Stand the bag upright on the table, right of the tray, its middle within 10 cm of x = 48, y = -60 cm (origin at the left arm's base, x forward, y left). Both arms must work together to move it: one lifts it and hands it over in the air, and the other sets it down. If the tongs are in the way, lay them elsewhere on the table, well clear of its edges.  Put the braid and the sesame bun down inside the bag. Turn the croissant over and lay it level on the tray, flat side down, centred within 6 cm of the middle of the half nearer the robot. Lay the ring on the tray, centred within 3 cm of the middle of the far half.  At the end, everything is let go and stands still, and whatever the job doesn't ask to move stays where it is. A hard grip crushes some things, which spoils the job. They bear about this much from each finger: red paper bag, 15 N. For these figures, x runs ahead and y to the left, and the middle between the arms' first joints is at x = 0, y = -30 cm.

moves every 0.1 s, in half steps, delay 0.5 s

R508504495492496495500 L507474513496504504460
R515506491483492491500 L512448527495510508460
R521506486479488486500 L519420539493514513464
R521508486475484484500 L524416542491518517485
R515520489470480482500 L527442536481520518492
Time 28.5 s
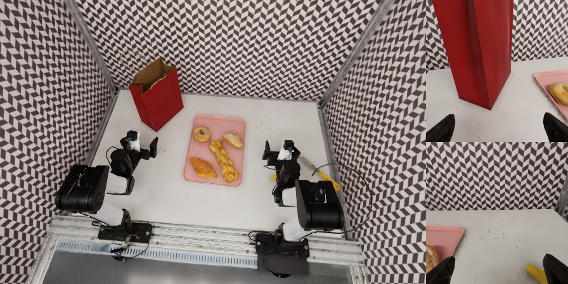C560 R567709372502511599600503497094 L427711381524512596597501475093

R505522494473482486500 L522480522477516516500
R503524492473482486500 L522480520475518516500
R505522490471482486500 L524464520479518516500
R515516487471482484500 L526434528483522517500
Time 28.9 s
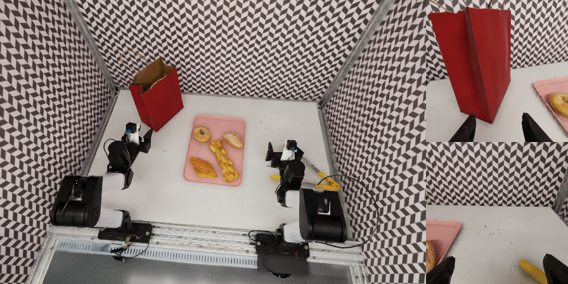C560 R571709370502516599600499498094 L428699386527510596596505473043

R511508489477484488500 L524440520489518515500
R509512487477482488500 L523446516487520515500
R509518483473480486500 L525458516481522516500
R515514483473480484500 L528444524481524518500
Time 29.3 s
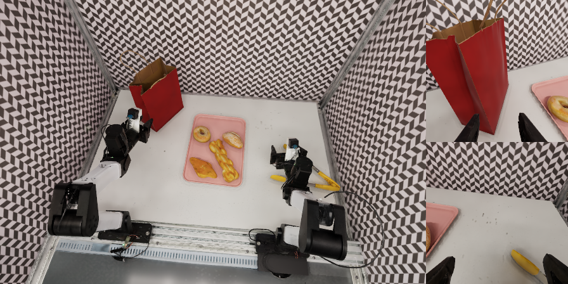C560 R573711369497529596600492505094 L431692392532520593593509466040

R509504487479482488500 L526454518485520515500
R507506485479482488500 L527458512483522515500
R509508483475482488500 L529464512479524516500
R517506483473480484500 L532448519479528518500
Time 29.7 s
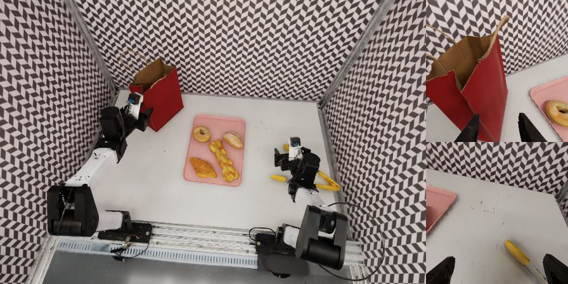C560 R577713367494541591598487512094 L433680397537525589590515459040

R511504487479484488500 L527458510485522513500
R514514479473480486500 L526464502485524513500
R518526472463476485500 L528470498481524514500
R530524469456474479500 L522478500483520511500
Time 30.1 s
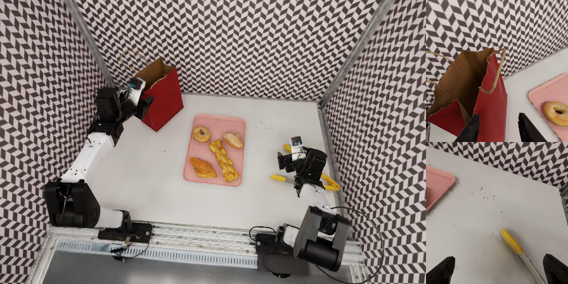C560 R580715365492552585596482520094 L436669402542532585585519451040

R531522467454472478500 L517494493489514507500
R529528460450472476500 L512516481488510503500
R532534453446472476500 L509516487490508501500
R534536451446474474500 L509508491494506500500
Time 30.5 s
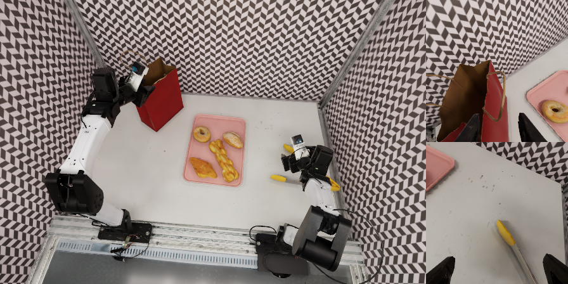C560 R584715363492561578593477528094 L439658406547538579578523442040

R538532449446474474500 L508504495498506498500
R538532447446474474500 L508500497
R540528447446474474500 L504496500
R542526446446476474500
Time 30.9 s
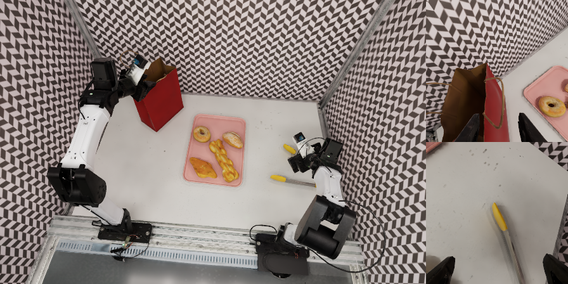C560 R590716361492576564586473543094 L440656407550544575574523437040

R542524446446476474500
R544524446446476474500
R544522446444476474500
R542522446444476474500
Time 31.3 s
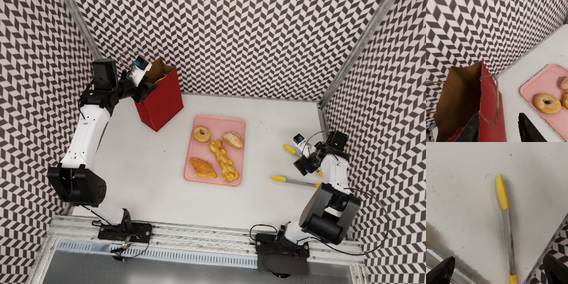C560 R596719358497589545576474559094 L441657406551545573573522435040

R540518449446476476500
R528512454456482481500
R521508460461484485500
R517506464467484487500
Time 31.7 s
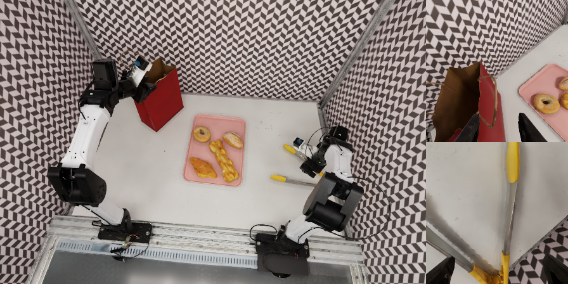C560 R603722353506597524566478572094 L441657405552545572573521435040

R516506471467484489500
R514508471469486490500
R508504475473490492500
R506504475475490494500
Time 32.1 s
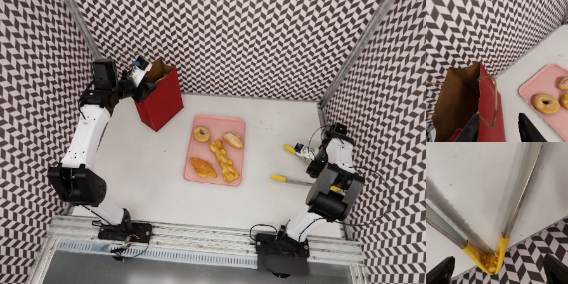C560 R610725349516599505557486581094 L441657405552545572573521435040

R508504477475490494500
R508504477473488494500
R504504480478490496500
R499502482482492497500
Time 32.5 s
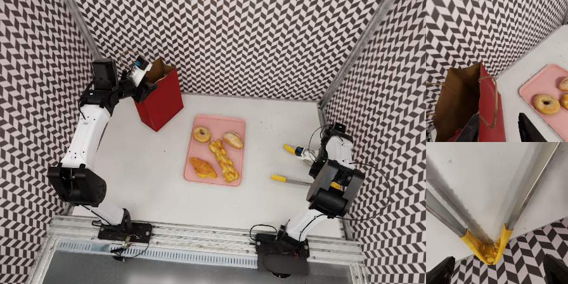C560 R613726347523597496552491585094 L441657406552545573573521435040

R497500484486494499500
R495500484486496501500
R493500485488496503500
R493502485488496503500
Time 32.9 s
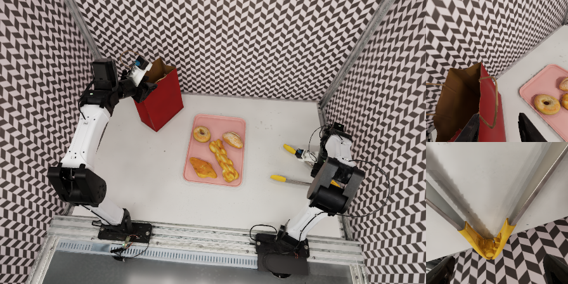C560 R615727345527596490549495587094 L441657406552544573573522435040

R493502489490498503500
R495502492492498503500
R498500496
hold
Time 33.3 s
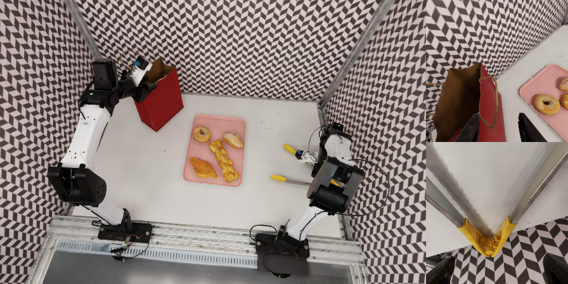C560 R616726345529595489547496588094 L441657406552544573573522435040

hold
hold
hold
hold
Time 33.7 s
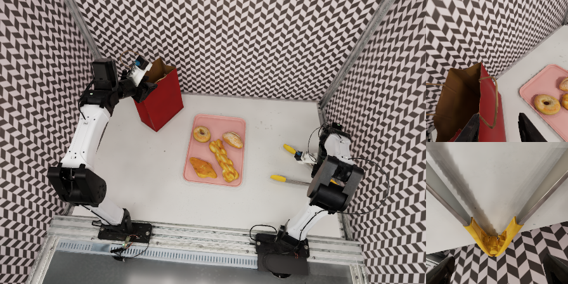C560 R615727344528595485546500589094 L441657406552544573573522435040

R508518495 L507508513
R515536489 L516518525
R523556482 L521526536
R526570476 L524532542
R532570479 L520528545
R533564487 L518522543
R526542496506502498500 L510510529
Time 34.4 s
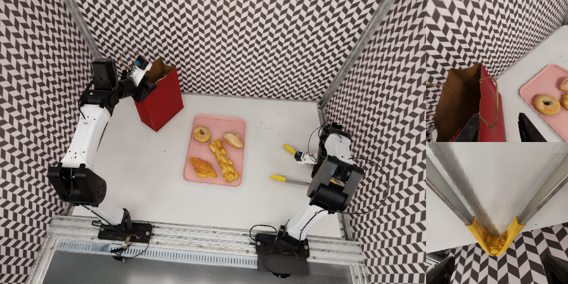C560 R615727343528595484546501589094 L442657406552544573572522435040

R516524501506502498500 L503502516
R508512501 L497496508
R504510498 L497494506
R503510494 L496496504
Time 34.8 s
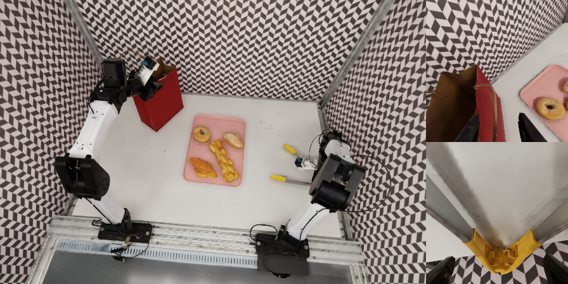C560 R618736340526595482546504589094 L446662412553545571571522433040

R501510492 L496498504
R502508494500502500460 L496502502498496500465
R502504496500502500460 L498502502498498500465
R502502500500500500460 L500502500498498500483
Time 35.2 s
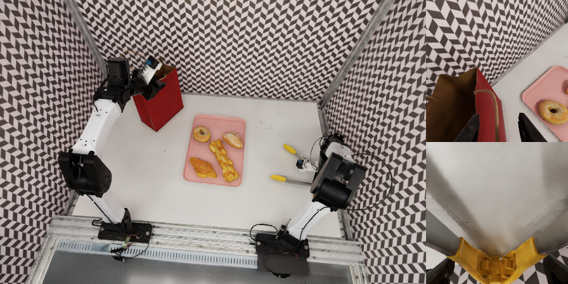C560 R620739340528595484546501589094 L447663415553545572571522434040

R500502498500500500460 L500506500
R500502500502502500460 L500506498
R503504508506506498465 L502506498
R502502506504506496465 L502506498
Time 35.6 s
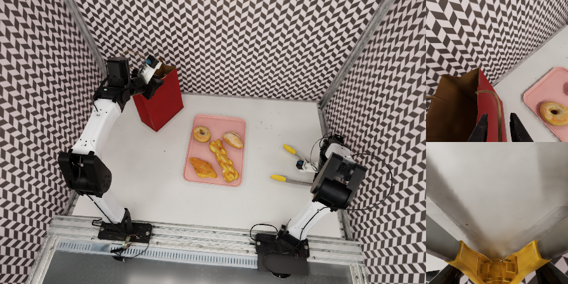C560 R620740340528595484546501589065 L447663415552544573572522435013

R503502508504506496465 L502506498
R500476506504506498490 L500506498
R498450504504504498490 L498504498
R479434490504502498490 L498504498
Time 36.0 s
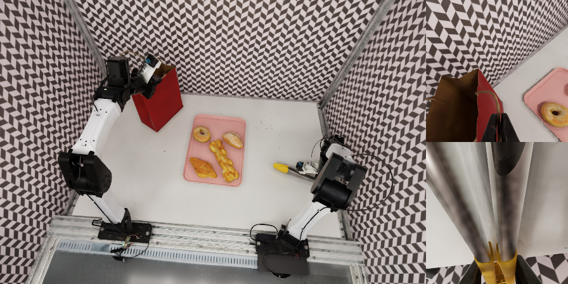C560 R620740338526595483544504590035 L447662415552544573573522435003

R460418481506494496490 L500504498
R452416474504488498490 L500504498
R430440458498482500490 L500504498
R421468446492480503490 L498504498
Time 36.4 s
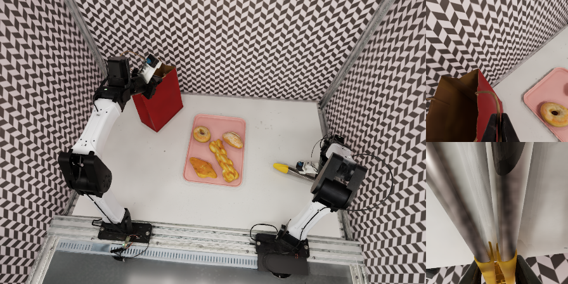C560 R620740338526595482544504589035 L447662415552544573573522435003

R413486437488480505490 L500504498
R436484453492484503490
R440480459494484502490
R436482457496482500490
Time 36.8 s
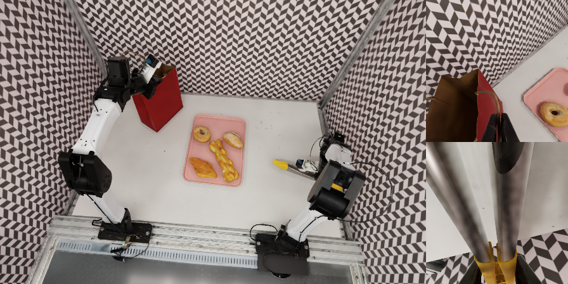C560 R616731337530595488546497589035 L447663415552544573573522435003

R426486448496480500490
R440484457496482500490
R455496466496486500490
R466508473494490500490
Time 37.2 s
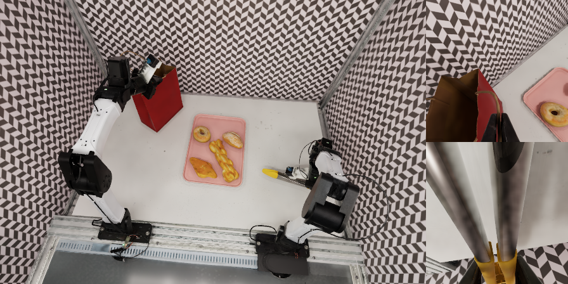C560 R606731330529595488540500592035 L447663415552544573573522435003

R468518473494490500490
R474512480496490500490
R483500489500490500490
R492498497502492500490
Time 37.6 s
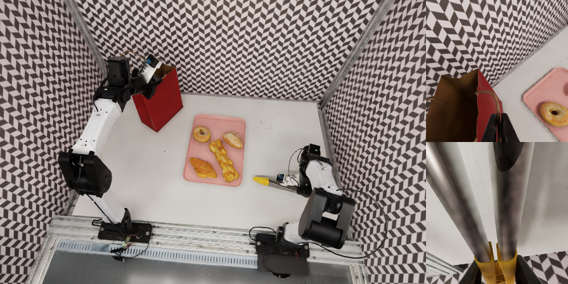C560 R596731325530595491533499594035 L447663415552544573573522435003

R494500500502492500490
R496502498500492500490
R496504498498492500490
R494506498498490500490
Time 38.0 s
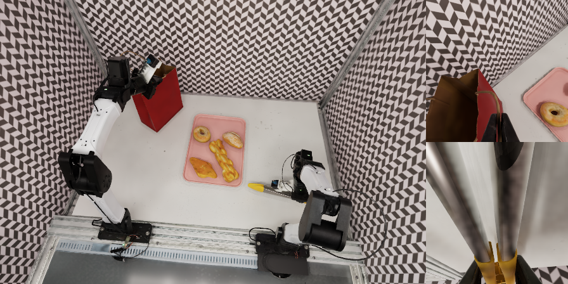C560 R591736320530595488531502595035 L447663415552544573573522435003

R494508498496490500490
R494504497496490500490
R494500497494492500490
R494500495494492500490
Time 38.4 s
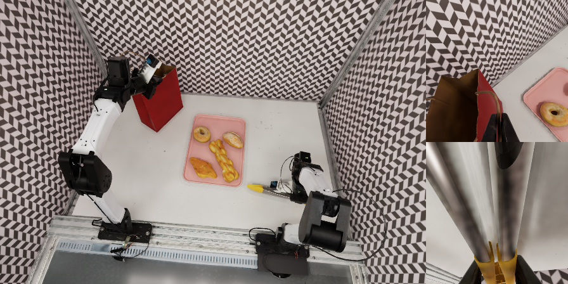C560 R590738320530595490532500595035 L447663415552544573573522435003

R494500495494492500490
R494500495494492500540
R494500495494492500540
R496498494494492500540
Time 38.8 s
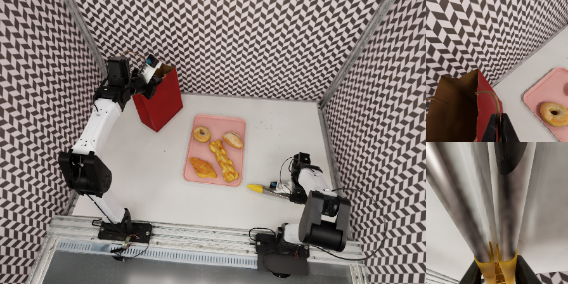C560 R590739320530595491532499595035 L447663415552545573573522435003

R495498488492492503513
R497496486492494503508
R497496486492494503500
R497496490494496502500
R498496494
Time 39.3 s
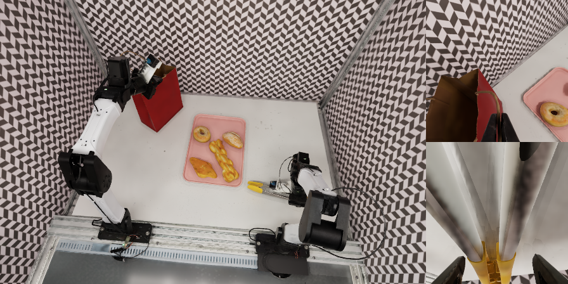C560 R590740321531595493531497595074 L447663415552545573573522435003

R498498498
R498496498
R498498498
R498498498
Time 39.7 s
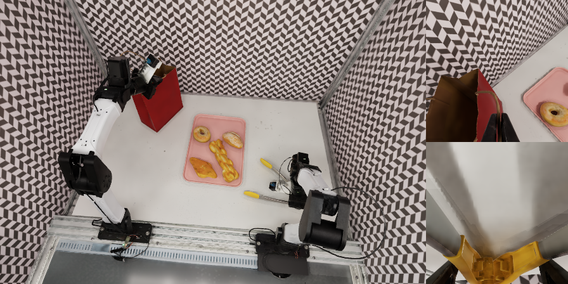C560 R590740321531595492529499596084 L447663415552545573573522435003

R500496498
hold
hold
hold
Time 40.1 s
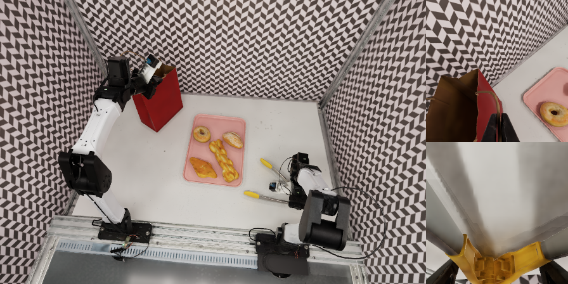C560 R590740320531595491528500596084 L447663415552545573573522435003

hold
hold
hold
R498474504502500500509
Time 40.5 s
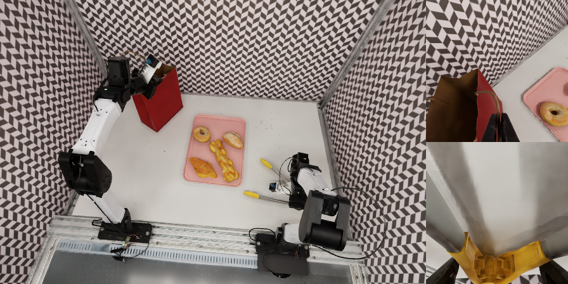C560 R590739320531595490528501596084 L447663415552545573573522435003

R497448506502500500509
R479428518508508505487
R462426529515514511483
R458446522511516513490
R442470523514522519500
R430484528516528523500
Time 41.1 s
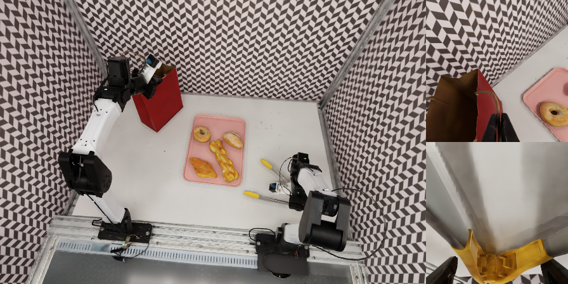C560 R590739319531595489528502596088 L447663415552545573573522435003

R436492531518526521500
R431490542522530522500
R426492548526534524500
R435492545524530520500
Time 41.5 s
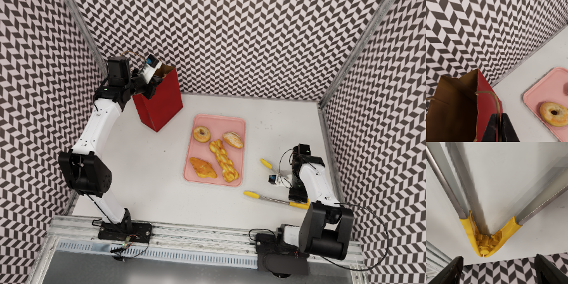C560 R585727323526596494530498595076 L447663415552545573573522435003

R430492550526534524500
R426492556530538526500
R434492556530532522500
R429492560534534525500
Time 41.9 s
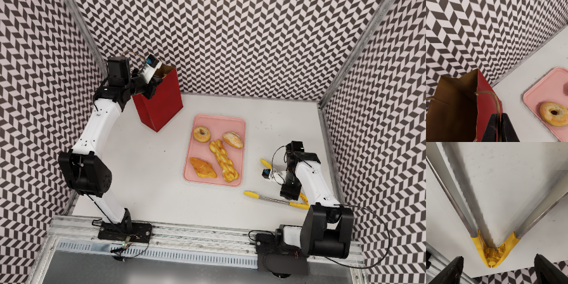C560 R575725325516599497539497592076 L447663415552545573573522435003

R421492563534536527500
R432494556530530524500
R426500554530532528500
R422504553533536529500
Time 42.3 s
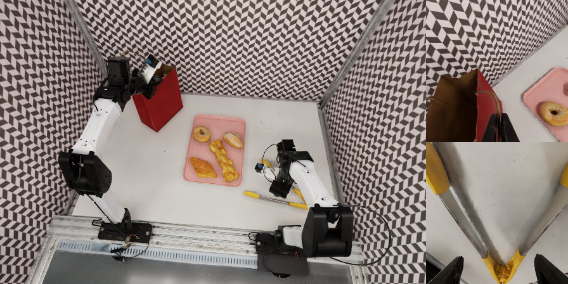C560 R565725328506600501551496586076 L447663415552545573573522435003

R432502548528530526500
R424498552531534530500
R417498559535538531500
R428500550530530528500
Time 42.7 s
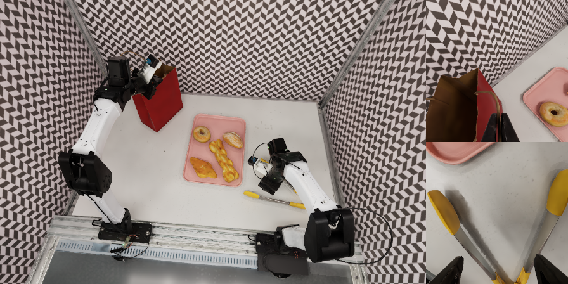C560 R555724333498599511561493579076 L447663415552545573573522435003

R422498553533534529500
R422494558535536531500
R428494554534532529500
R436492555532532527500
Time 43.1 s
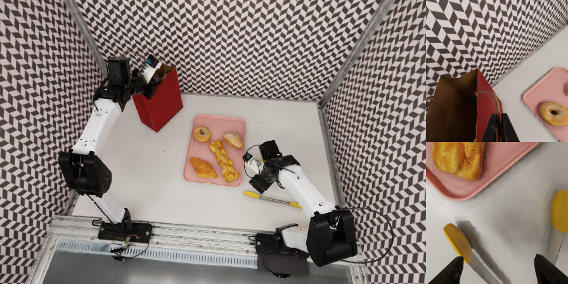C560 R545725336490597520571493570076 L447663415552545573573522435003

R444490557532532525500
R446488553530530524500
R452492548528526522500
R462494545524524518500
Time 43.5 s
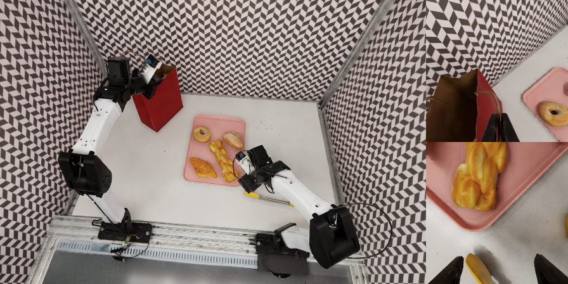C560 R534727337483594529578495562076 L447663415552545573573522435003

R467494543523520516500
R469492541521518514500
R469492539521516514500
R471492536521516514500
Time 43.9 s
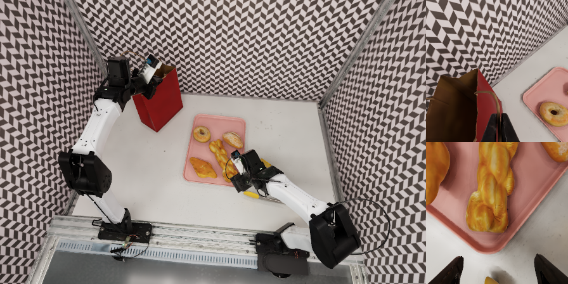C560 R527728340478590538584498554076 L447663415552545573573522435003

R471492534521516514500
R475492532519514512500
R479490534517512511500
R484490531517510511500
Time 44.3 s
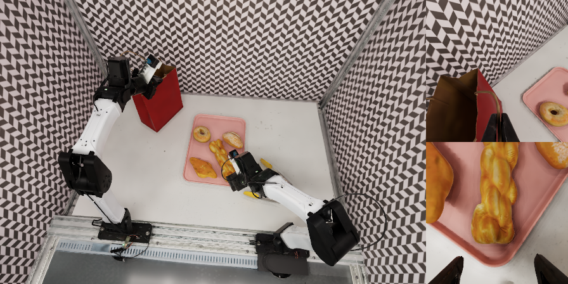C560 R524728341477588543587499549076 L447663415552545573573522435003

R486488529515510509500
R488488529515508509500
R488488527515508509500
R488490525515506507500
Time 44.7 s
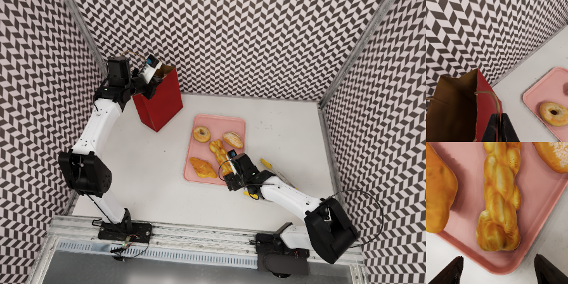C560 R521729342476585546589500546076 L447663415552545573573522435003

R490490521513504507500
R489490517508502505500
R493490513506500505500
R495494506
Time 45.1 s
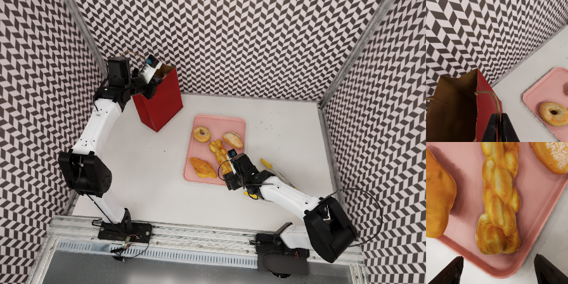C560 R520729343477585548590500544076 L447663415552545573573522435003

R498496504
hold
hold
hold
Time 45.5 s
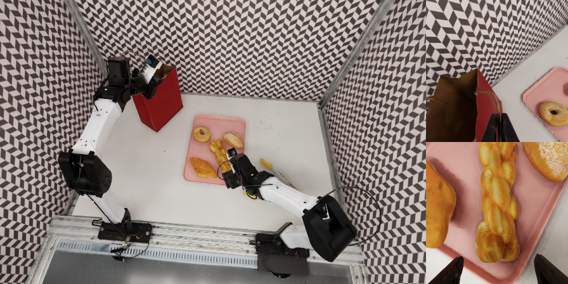C560 R519728345476582552591500542076 L447663415552545573573522435003

R495518510502496500500 L521504484505502508500
R488536523504494502500 L541506467511504513500
R483554534506490503500 L558512449516506519500
R479558542508488505500 L564514445520506522500
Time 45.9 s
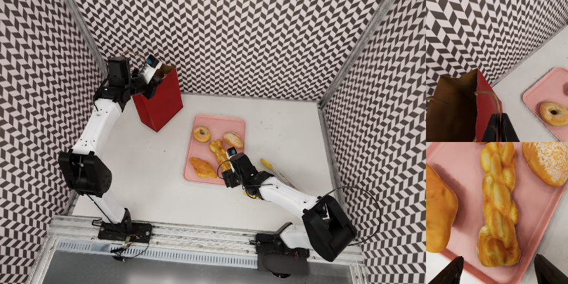C560 R519727346475581554591501542076 L447663415552545573573522435003

R479532538511490507500 L537510467518500519500
R473522540515488509500 L530514471520500520500
R473520542517488511500 L526514472524500522500
R481518534513490507500 L531522459526504526500
R488510519508492505500 L532526455528506528500
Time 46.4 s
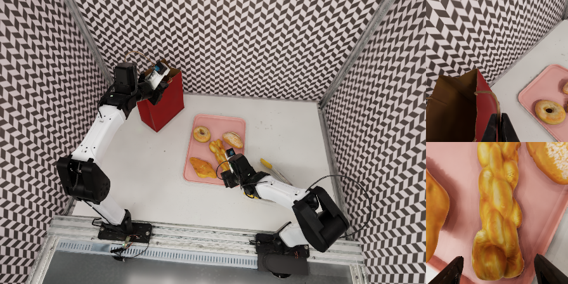C560 R518735349475581553590500543076 L455664408553544572568529433003

R493498509504494502500 L525526458530506528500
R496500502 L517524462534506525500
L515518463538506523500
L517496464546508520500
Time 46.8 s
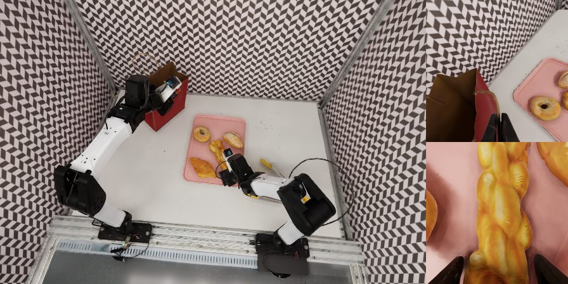C560 R515741354471578555589500546076 L463668399552544573561541432003

R498502502500498502460 L523466468555510514500
R498500502500498502460 L528444472563512509500
R500500500500498500471 L528440476567514505500
R500500500500500500471 L526444478566516503500
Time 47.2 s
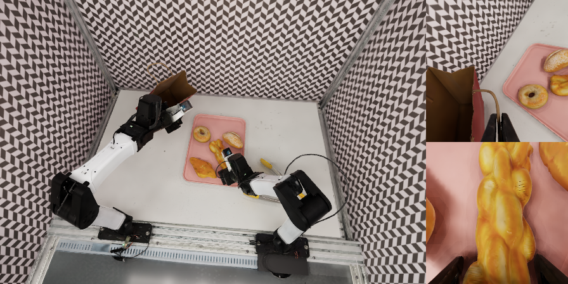C560 R515742355470576557588500547076 L469682387551549571547553429004

R500500500500500500471 L524446478566516501500
L524446480568516498500
R500476500 L527448482568516498500
R500452498 L529450486570514496500
